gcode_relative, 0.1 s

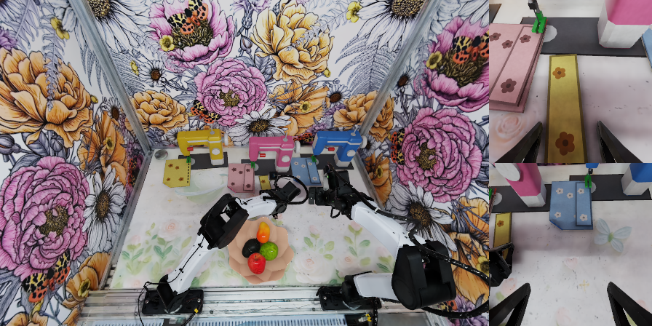R 351 -260 132, 62 1 -78, -2 -100 -3, 94. L 425 -64 24, 73 7 -68, 6 -100 -3, 67. Camera -136 68 912, 64 -2 -76, -2 -100 0

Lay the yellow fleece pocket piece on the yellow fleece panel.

T2 G91 G1 X0.8 Y-0.1 Z-0.1 A0.0 B-0.3 C0.1 S67.7
